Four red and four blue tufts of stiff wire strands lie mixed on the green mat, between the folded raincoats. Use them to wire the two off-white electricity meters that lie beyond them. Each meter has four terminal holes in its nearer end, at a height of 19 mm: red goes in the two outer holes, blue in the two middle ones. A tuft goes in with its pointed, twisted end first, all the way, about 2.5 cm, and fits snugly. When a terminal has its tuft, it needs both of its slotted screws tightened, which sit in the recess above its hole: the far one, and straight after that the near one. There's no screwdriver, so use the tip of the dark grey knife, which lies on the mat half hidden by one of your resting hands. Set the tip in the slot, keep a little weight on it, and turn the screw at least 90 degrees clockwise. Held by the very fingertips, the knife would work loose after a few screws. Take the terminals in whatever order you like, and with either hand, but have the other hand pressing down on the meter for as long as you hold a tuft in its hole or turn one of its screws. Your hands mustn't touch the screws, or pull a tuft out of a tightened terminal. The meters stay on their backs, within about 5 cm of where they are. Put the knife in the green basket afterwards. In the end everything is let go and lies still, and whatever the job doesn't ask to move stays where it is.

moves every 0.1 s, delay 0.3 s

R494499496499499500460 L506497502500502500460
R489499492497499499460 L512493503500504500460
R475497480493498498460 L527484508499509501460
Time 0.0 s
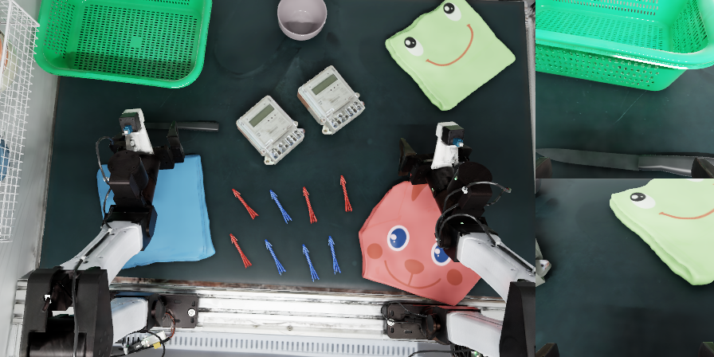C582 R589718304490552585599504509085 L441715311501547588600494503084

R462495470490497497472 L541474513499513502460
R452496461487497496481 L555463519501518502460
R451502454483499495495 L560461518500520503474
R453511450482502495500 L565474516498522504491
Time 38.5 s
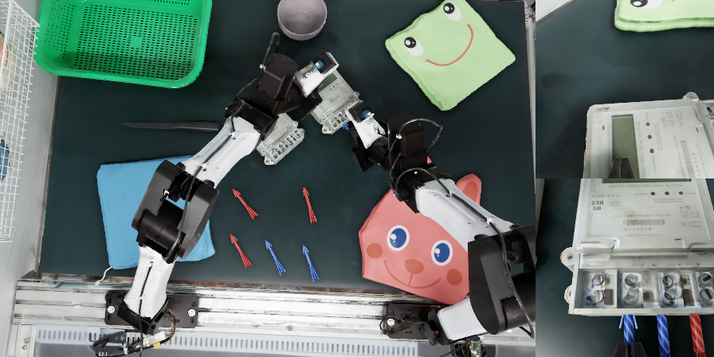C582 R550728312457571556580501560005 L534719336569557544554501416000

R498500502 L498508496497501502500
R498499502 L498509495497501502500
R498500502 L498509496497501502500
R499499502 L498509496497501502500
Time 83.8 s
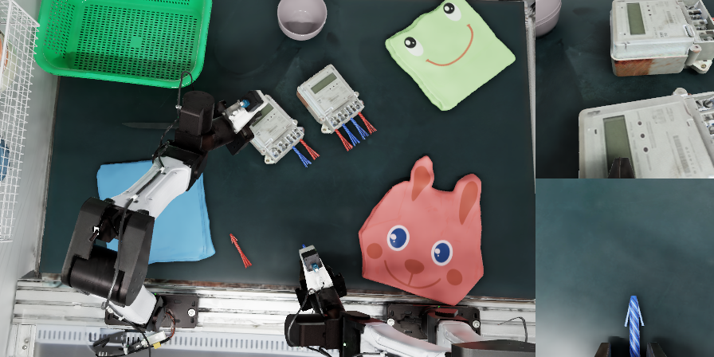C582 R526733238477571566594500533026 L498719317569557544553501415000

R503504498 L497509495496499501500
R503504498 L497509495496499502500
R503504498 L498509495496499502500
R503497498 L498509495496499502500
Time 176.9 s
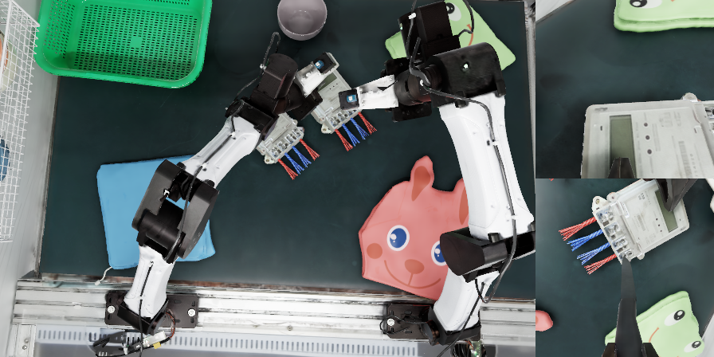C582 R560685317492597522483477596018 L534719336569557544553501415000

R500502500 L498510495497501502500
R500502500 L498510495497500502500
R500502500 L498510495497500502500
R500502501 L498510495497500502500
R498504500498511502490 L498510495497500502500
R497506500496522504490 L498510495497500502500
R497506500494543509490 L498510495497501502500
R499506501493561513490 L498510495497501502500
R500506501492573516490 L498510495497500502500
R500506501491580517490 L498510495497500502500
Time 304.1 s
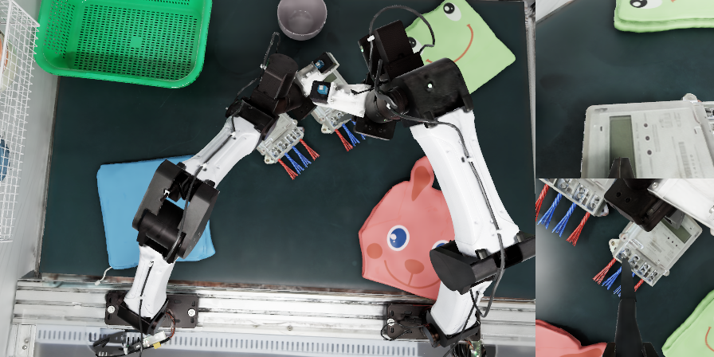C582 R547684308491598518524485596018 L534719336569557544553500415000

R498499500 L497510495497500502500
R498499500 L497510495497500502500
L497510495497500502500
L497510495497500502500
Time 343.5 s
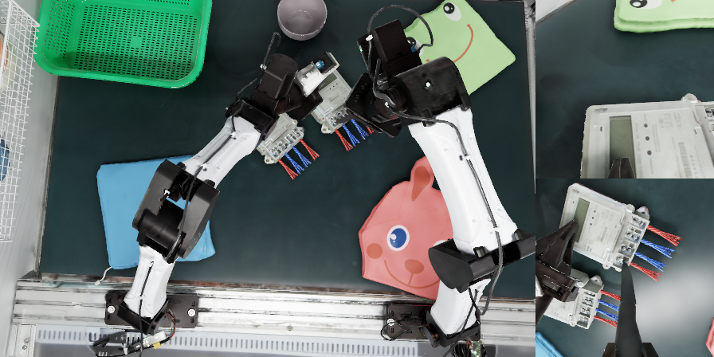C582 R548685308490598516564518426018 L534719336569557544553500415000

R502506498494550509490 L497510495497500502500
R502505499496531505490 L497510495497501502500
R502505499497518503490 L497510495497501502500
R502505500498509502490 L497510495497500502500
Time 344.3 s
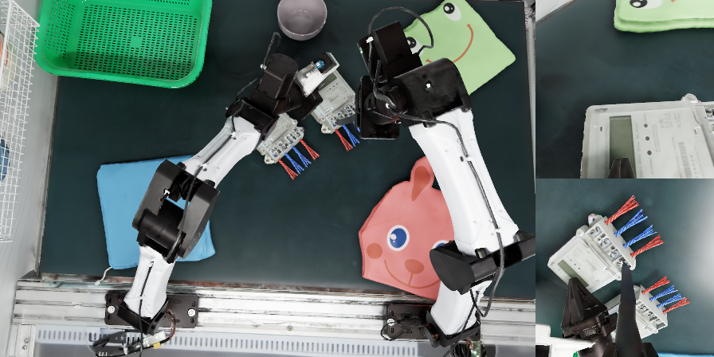C582 R548685307489598516496515401018 L534719336569557544553500415000

R501505500 L497510495497501502500
R501505500 L497510495497500502500
R501505500 L497510495497500502500
R501505500 L497510495497500502500
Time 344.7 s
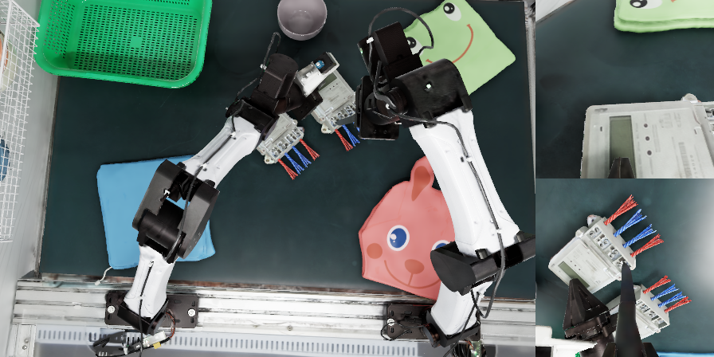C582 R548685307489598516495515401018 L534719336569557544553500415000

R501505500 L497510495497500502500
R501505500 L497510495497500502500
R504488494503499501490 L497510495497501502500
R506470489506499503490 L497510495497501502500
R506471489506499503490 L497510495497500502500
R506471490505499503490 L497510495497500502500
R505474492506499502490 L497510495497500502500
R504477495505499501490 L497510495497500502500
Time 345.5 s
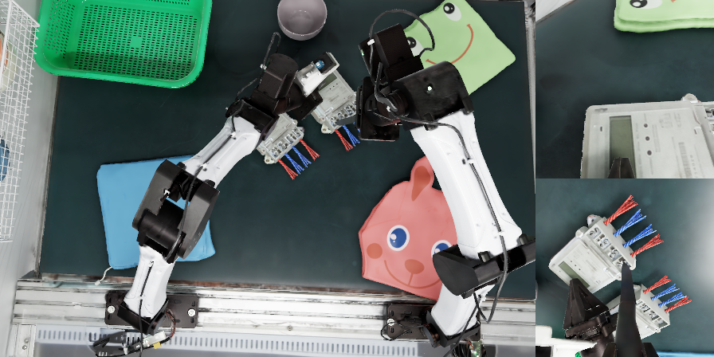C582 R548684306489598517495516401018 L534719336569557544553500415000

R504479496506493500490 L497510495497501502500
R505479497507486498490 L497510495497501502500
R505479498510468494490 L497510495497500502500
R505482499511452491490 L497510495497500502500
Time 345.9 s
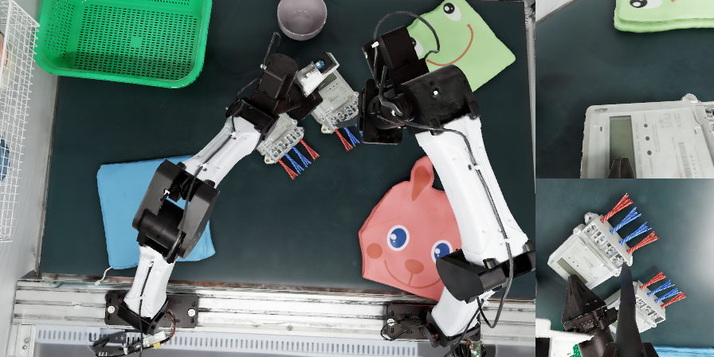C582 R548682304488598517497516401018 L534719336569557544553500415000

R505483500512436487490 L497510495497500502500
R505485500514426484490 L497510495497500502500
R504485501514419483490 L497510495497500502500
R503484502515416483490 L497510495497500502500
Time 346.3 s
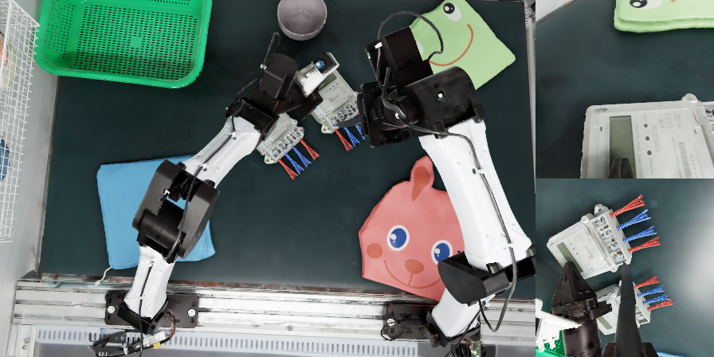C582 R548681304487598517540521411018 L534719336569557544553500415000

R502484502516414482490 L497510495497501502500
R501483502516414482490 L497510495497501502500
R499483502516413483490 L497510495497500502500
R498483500516412482490 L497510495497500502500
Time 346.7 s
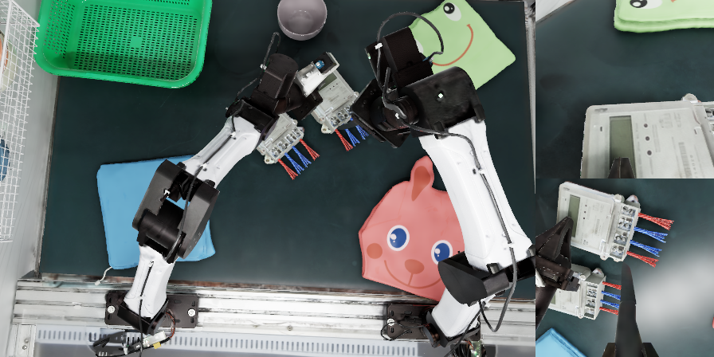C582 R549681304488598516593516467018 L534719336569557544553500415000

R498483500517412483490 L497510495497500502500
R497483499517411483490 L497510495497500502500
R496483498516415484490 L497510495497501502500
R495484497515419485490 L497510495497501502500
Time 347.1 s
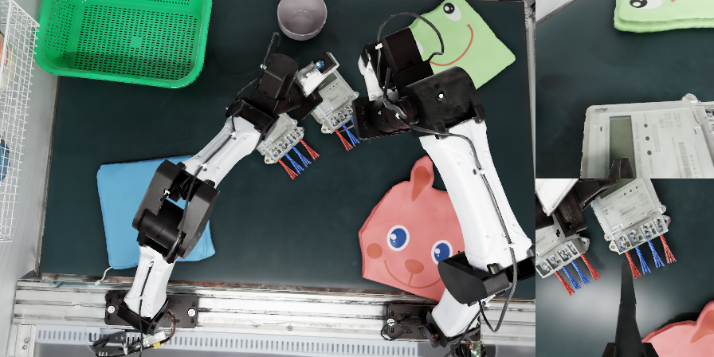C582 R549681303490598515588502547018 L534719336569557544553500415000

R495484497513436488490 L497510495497500502500
R496484497511451491490 L497510495497500502500
R498484497509469495490 L497510495497500502500
R499484498508481498490 L497510495497500502500
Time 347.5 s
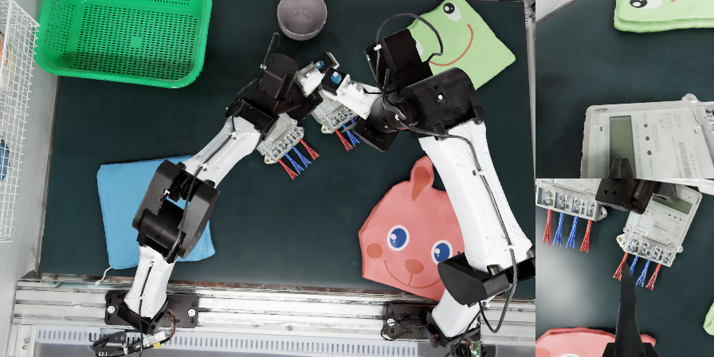C582 R548681303490598516536488592018 L534719336569557544553500415000

R500484499507489499490 L497510495497501502500
R499485499506493500490 L497510495497501502500
R499486500506495501490 L497510495497500502500
R499486500505497501490 L497510495497500502500
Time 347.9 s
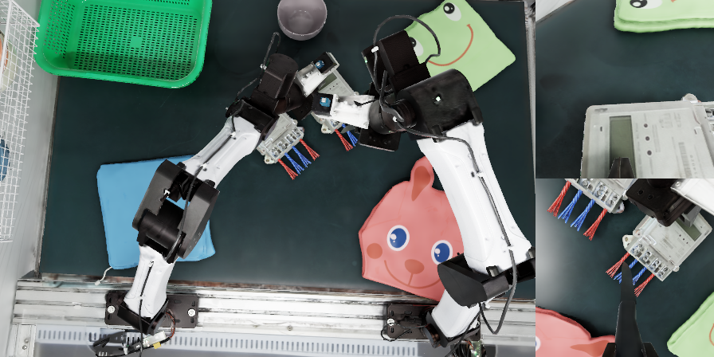C582 R548680302490598516519486597018 L534719336569557544553500415000

R498487500505498501490 L497510495497500502500
R498491500503499501490 L497510495497500502500
R498495501 L497510495497501502500
R499498502 L497510495497501502500
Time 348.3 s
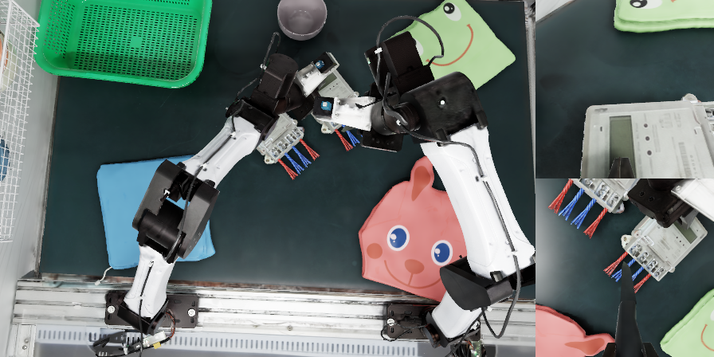C582 R548678302490598519515482597018 L534719336569557544553500415000

R500498502 L497510495497500502500
R500498502 L497510495497500502500
L497510495497500502500
L497510495497500502500
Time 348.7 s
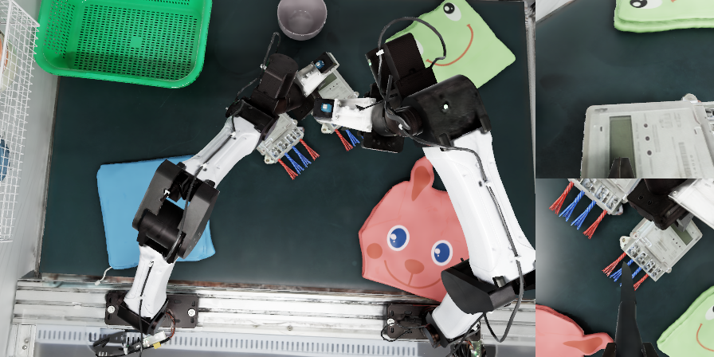C582 R547677302489597520515482597018 L534719336569557544553500415000

L497510495497501502500
R500502500 L497510495497501502500
R500502500 L497510495497500502500
R500502500 L497510495497500502500
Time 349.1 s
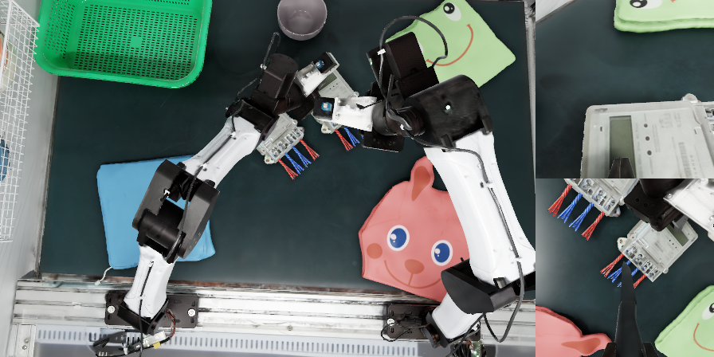C582 R547676302489597521515481597018 L534719336569557544554500416000

R501502500 L497510495497500502500
R500502500 L497504495497500502500
R500502500 L497498495497501502500
R500502500 L497485495497501502500
R500502500 L497471495497500502500
R500502500 L497466496
R500502500 L497461497
R500502500 L498461499
R500502500 L498461502504500498500
R499502500 L499461504505500497500
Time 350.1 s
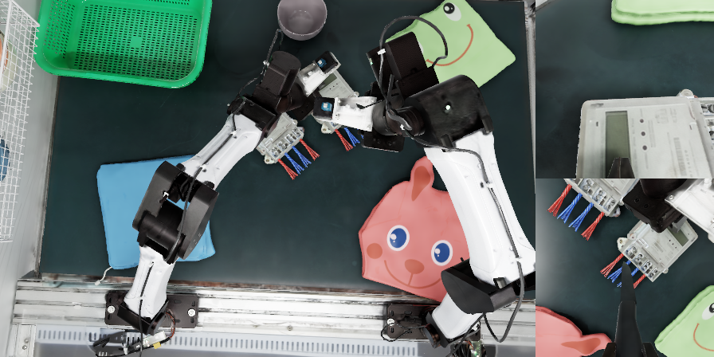C582 R547676302489597521515480597018 L534719334566563540553497416000

R500502500 L500461505506500496500
L500461506507500496500
R500502500 L500461506507500495500
R499502500 L501462507507500495500
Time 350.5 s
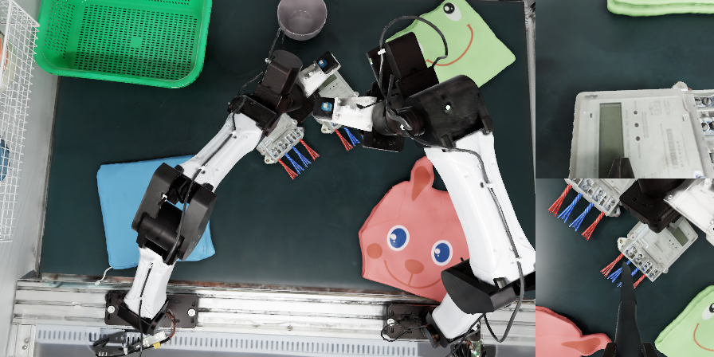C582 R547676302489597521515480597018 L533719333566565538553496416000

L503463509509500495500
L504464511510500494500
L504469512509500494500
L504478511507500495500
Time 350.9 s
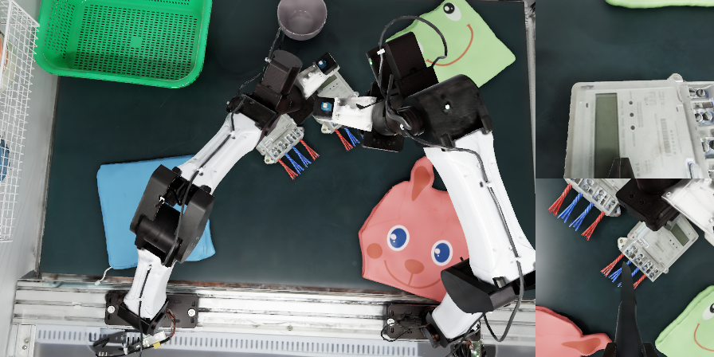C582 R547677302489597521515481597018 L532718331564567537554495416000

L503488508505500496500
L503495505503501498500
L503497504
L502499502
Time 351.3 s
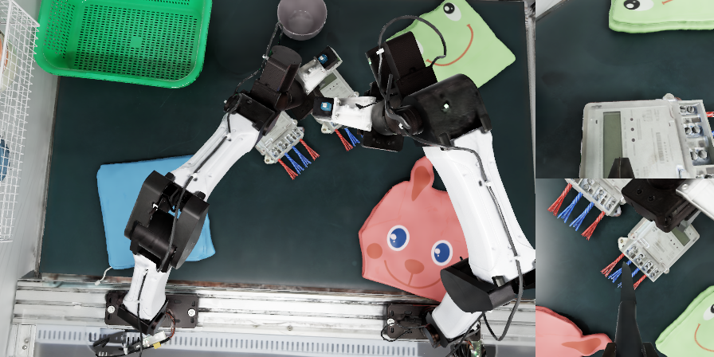C582 R547677302489597521515481597018 L533711333567562541553498415000

L502500501
hold
hold
L500502501
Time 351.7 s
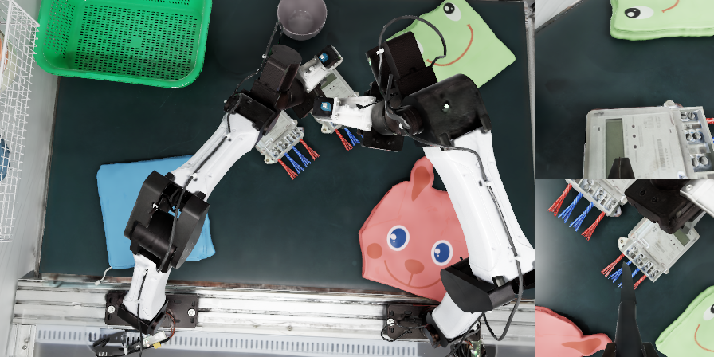C582 R547677302489597521515481597018 L534710333568561541553498415000

L500504500
L499505500
L499506499
L499506499
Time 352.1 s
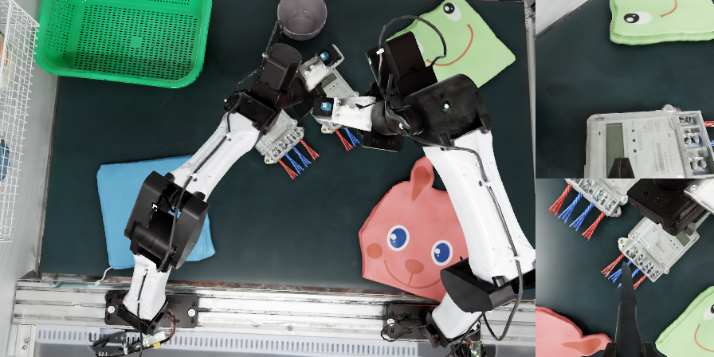C582 R547677302489597521515481597018 L534709334568560542553499415000

L491506496
L484507492
R498500500501499500490 L468507483
R496500500 L454501477
R491500499501497500490 L447488475503499498500
R485500499502496500490 L447477477506499496500
